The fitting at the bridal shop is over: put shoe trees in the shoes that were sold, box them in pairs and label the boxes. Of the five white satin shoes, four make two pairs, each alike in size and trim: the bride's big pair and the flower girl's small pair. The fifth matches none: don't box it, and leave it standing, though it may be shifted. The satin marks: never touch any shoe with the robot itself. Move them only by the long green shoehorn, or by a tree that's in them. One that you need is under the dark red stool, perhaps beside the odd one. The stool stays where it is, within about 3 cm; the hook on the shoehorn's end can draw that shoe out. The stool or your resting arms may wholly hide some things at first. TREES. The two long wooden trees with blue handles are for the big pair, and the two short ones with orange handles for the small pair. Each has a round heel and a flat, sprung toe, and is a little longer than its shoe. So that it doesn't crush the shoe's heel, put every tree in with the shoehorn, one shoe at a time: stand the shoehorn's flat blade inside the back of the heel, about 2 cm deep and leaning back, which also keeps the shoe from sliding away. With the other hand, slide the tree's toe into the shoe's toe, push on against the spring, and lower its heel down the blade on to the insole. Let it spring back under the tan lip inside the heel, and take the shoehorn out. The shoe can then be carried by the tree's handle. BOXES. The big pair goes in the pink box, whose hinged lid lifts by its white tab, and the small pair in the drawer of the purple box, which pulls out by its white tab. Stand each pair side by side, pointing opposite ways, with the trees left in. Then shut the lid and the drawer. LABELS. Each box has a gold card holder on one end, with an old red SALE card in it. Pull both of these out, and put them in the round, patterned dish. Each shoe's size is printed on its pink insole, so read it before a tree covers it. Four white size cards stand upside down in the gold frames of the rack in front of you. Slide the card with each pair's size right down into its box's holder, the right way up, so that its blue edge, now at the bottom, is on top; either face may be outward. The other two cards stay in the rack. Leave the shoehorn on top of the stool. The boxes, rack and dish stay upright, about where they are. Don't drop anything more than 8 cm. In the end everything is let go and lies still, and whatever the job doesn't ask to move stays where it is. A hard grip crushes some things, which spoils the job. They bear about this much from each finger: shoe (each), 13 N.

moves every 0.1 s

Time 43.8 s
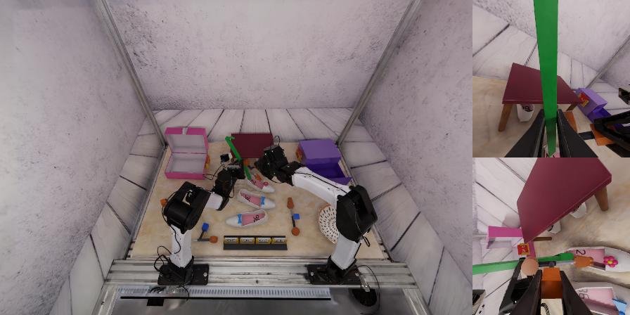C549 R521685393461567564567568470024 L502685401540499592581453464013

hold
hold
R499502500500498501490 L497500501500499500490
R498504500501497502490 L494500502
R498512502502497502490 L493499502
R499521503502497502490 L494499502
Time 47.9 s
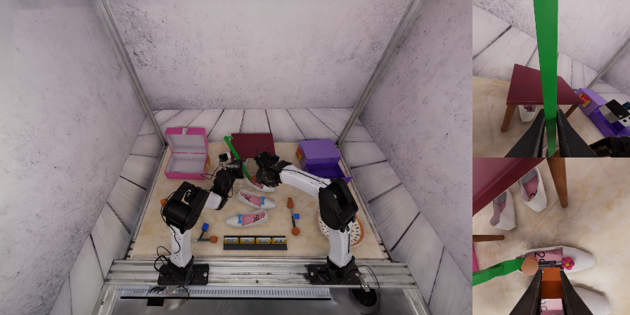C549 R530707388493588548588528462024 L501685402540499592581454464013

R500502497
R500502497
R499501498
R499501498
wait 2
R498502499498502496490
R497504499496503491490
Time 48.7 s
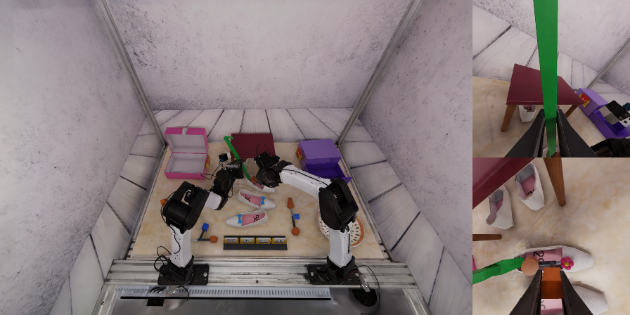C549 R531707387494589546588526461024 L501685402541499591581453464013

R496504502496503490490
R496506505497502490490 L499502500
R500509504498502491490 L499502501
R500508505500501492490 L499502501
R501506505502500494490 L498502501
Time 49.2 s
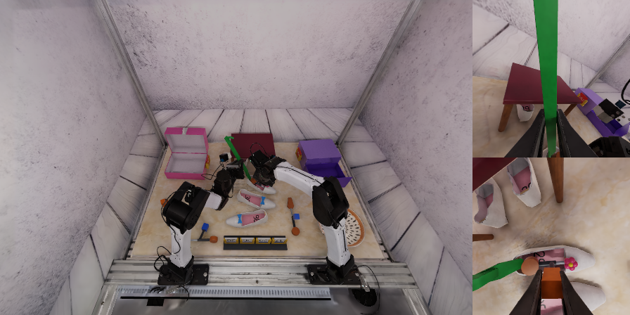C549 R530708387501591541589518458024 L502685401541499591580453463013

R504506505502501495490 L498502501
R505507504501501494490 L499501500
R505509503500500493490 L499501500
R507514499496500488490 L499501501
R508517496493500484490 L498502501
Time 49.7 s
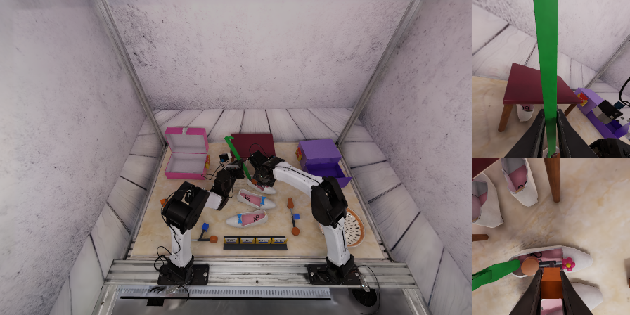C549 R531709387506592539590513458024 L502685401541499591580453463013

R501514501493500483490 L498502501
R494511506495500483490 L498502501
R490505510498500488490 L499502500
R490501512501500492490 L499501501
R494499510503500495490 L499502501
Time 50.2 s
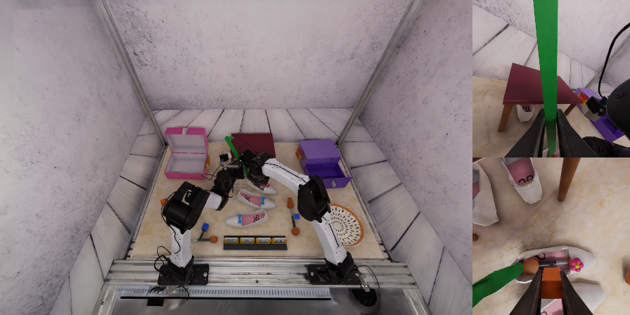C549 R526711389516593535591500458024 L502685401541499591580453463013

R493498511504499497490 L498502501
R491496512505499497490 L498502501
R492496512505499497490 L499502500
R494497511504499497490 L499502500
R496497509504499497490 L499502501
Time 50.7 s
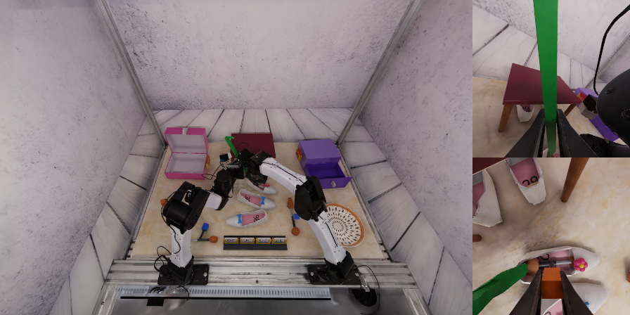C549 R525710390516592534591500458024 L502685401541499591580453463013

R497501507503499497490 L498502501
R497504506502499497490 L499502501
R497504505502499497490 L499502500
R497505505502498497490 L499502500
R496506505502498497490 L499502501
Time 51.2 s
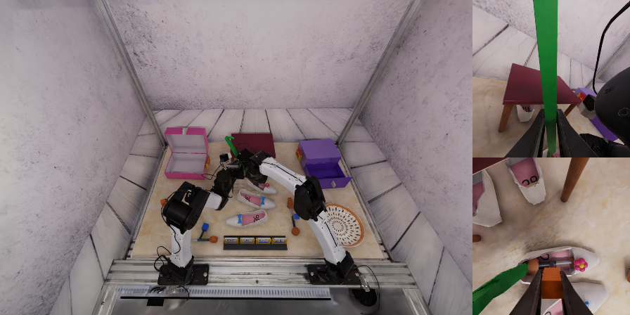C549 R525710390517593534591499458024 L502685401541499591580453463013

R495503507503498497490 L499502500
R494499509505499498490 L499502501
R494499509505499498490 L499502501
R495499509505499498490 L499502500
R495499509505499498490 L499502500
R495499509505498498490 L499502501
R495499509505498498490 L499501501
R495499509504499498490 L499501500
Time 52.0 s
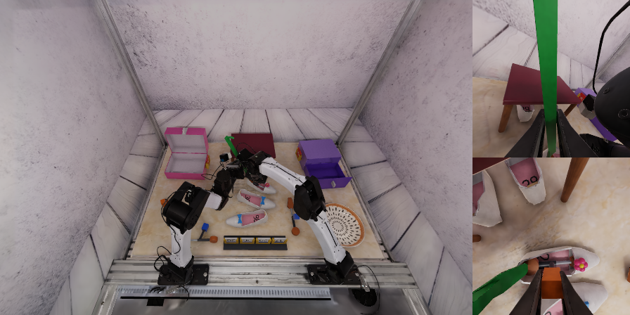C549 R524710390517592534591499458024 L502685401541499591580453463013

R495499509504499498490
R496500508504499499490
R498500506503499500490 L501502499
R498500506 L501502499
R499500505 L502502499
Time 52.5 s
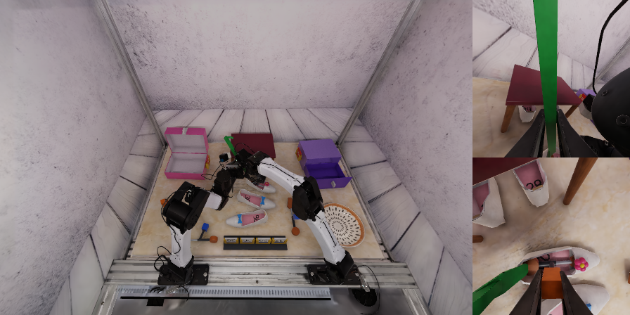C549 R524710391519591536591498459024 L501685402539499592581454464013

R499500505 L502502499
R499500504 L502502499
R499501503 L502502499
R500500502 L502501499
L503501498
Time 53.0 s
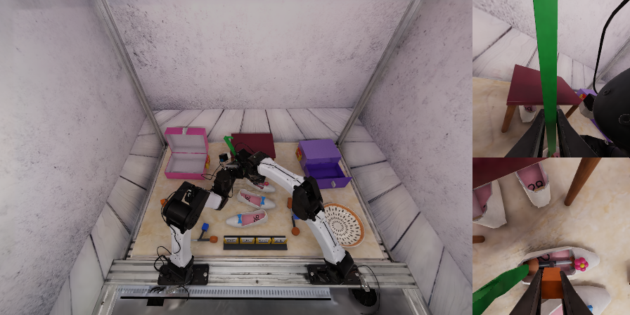C549 R523710391518591537591498459024 L501685402539499592581454465013

L503501498
L503501498
L503501498
L502501499
L502500499
L502501499
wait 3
R500499499 L498492501498500501490
L494483502497500501490
L485471505
L475459508
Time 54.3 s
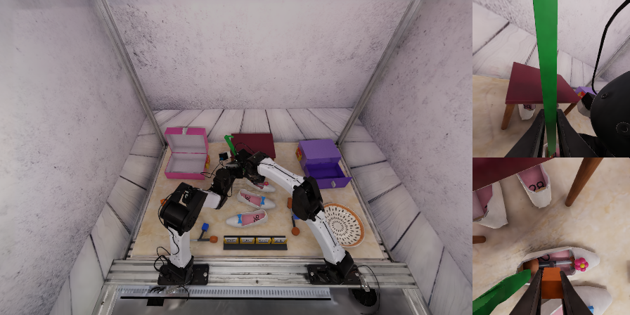C549 R523710391518591538591499459024 L500684402542503591581453465013

L469452510502498500490
R504486496498500499490 L472456494503497501490
R507474493497500498490 L481460477504497501490
R507470493497499498490 L490466471504498501490
R512460498499498500490 L491473465504496501490
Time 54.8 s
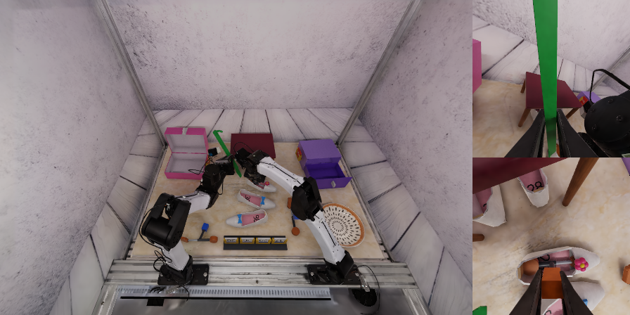C549 R524708390520591536592495460024 L489674398537504593583453469013

R516455501500496501490 L491478462504494501490
R520450504501495502490 L489482458504492502490
R524443506503493504490 L487476457506489501490
R526437505504491505490 L486470458507487500490
R528432503504489506490 L486470458508485500490
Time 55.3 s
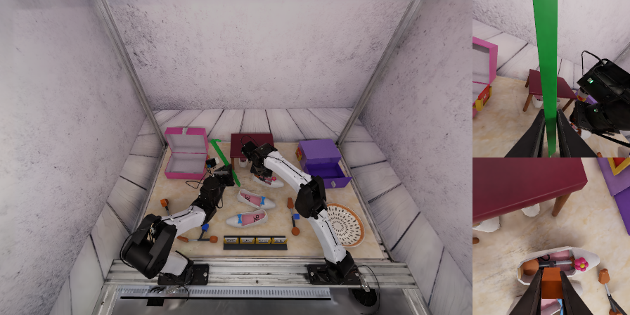C549 R533700393521592534593491466024 L488671380531504595586456474013

R519441500504491506490 L486475473506488500490
R521448499503491505490 L497482482505490500490
R525454498502490505490 L510487488504492501490
R530453498502489505490 L519489486504494501490
R536449500504490506490 L515494490505495500490
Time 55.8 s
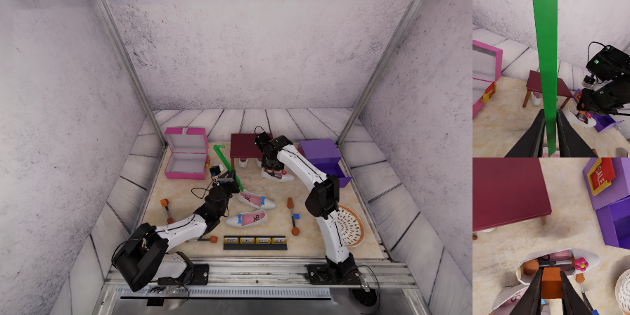C549 R545691393518593533596490475024 L493669372526503597588459477013

R537446503507492507490 L502496498507494497490
R536448503507492507490 L495497501508495495490
R520456503507493507490 L493494500507496495490
R520460503507491507490 L495496500506497496490
R524462502506490507490 L496499500506497496490
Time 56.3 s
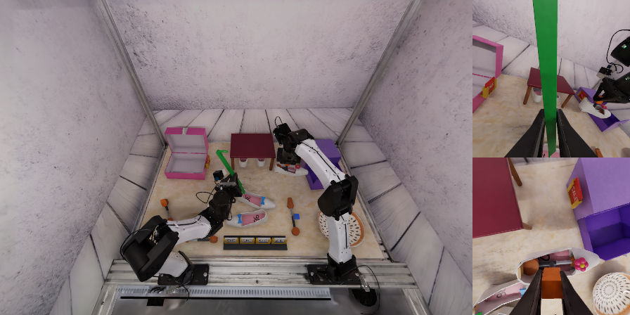C549 R559683395516593533598491480024 L494674371524501597589459479013

R530459502507489507490 L496508500504498498490
R537455505508489507490 L496507500503498499490
R539456505509489506490 L497497500504498498490
R536459505509488506490 L498490501505498497490
R533464504509487506490 L497489501505498497490
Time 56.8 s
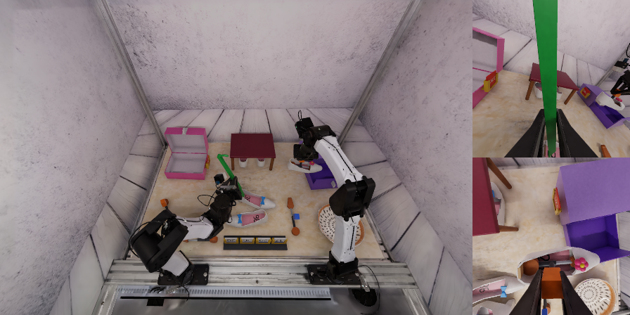C549 R577679397511594533599493488024 L494681371523503597589460480013

R533467505509486506490 L497489500504498498490
R534468505510486506490 L497488500504498498490
R534469507511486505490 L497487500504498498490
R533470509512485505490 L497487500504498498490
R531471510512485504490 L497487500504498498490
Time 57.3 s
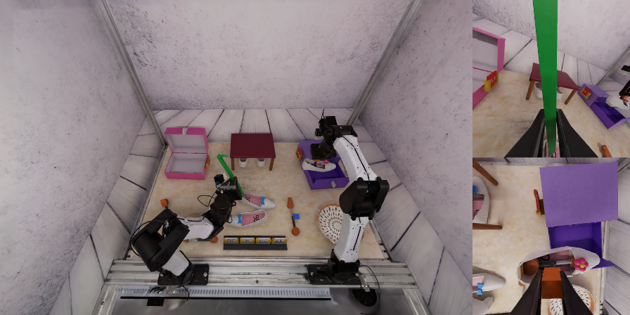C549 R596679398506594533600495498024 L493681372523503597590460480013

R529476511513487504490 L498488500504499498490
R529483512513489503490 L499489500503499498490
R525487513513490503490 L499491500502500498490
R523490514513493503490 L500493500
R521491516515494503490 L500495500
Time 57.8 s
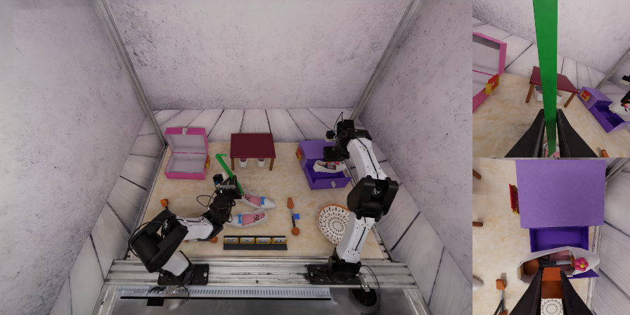C549 R611686400503594534600495504024 L493679371522500598589459480013

R511487515514495503490 L501498500
R502489512514495503490
R496487511514496502490
R493484510514496502490
R493478508513497503490
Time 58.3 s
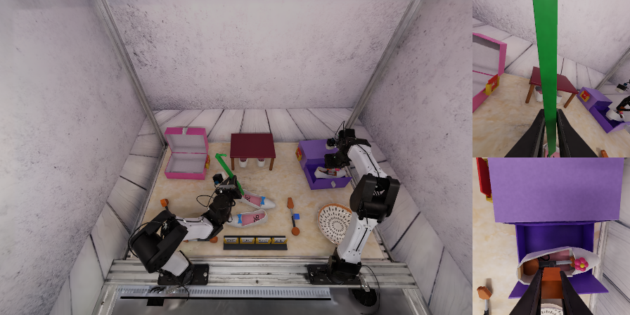C549 R615697398502595532600496505024 L493679371522500598589459480013

R494472510514497503490
R493470508514498503490
R492472507513497503490
R492473506512498503490
R493475506510498503490
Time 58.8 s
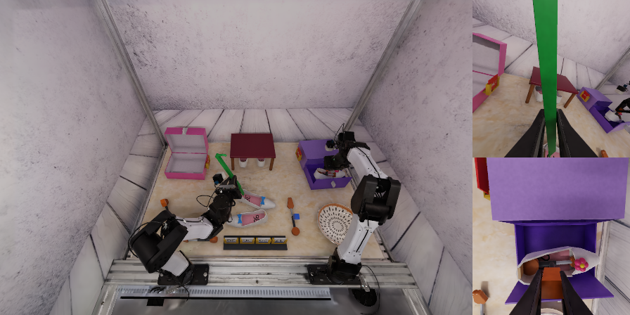C549 R615699398502594535600496506024 L493678371522500598589459480013

R492475506509498503490
R492478505508498504490
R493481503508498504490
R493481503508498504490
R492481503507498504490
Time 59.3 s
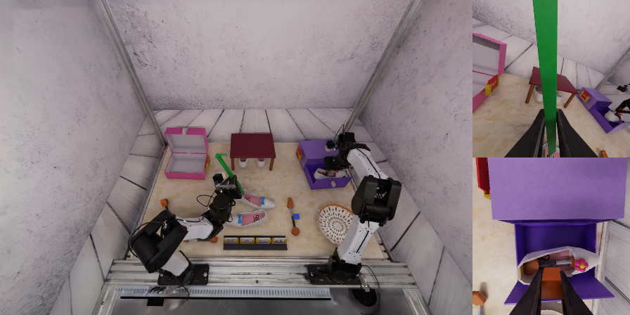C549 R615699397503593536600495506024 L493678372522500598589459480013

R492480504507498504490
R492480504506498504490
R492480504506498504490
R492480504506498504490
R492480504506498504490
R493481504506499504490
R496484504505499502490
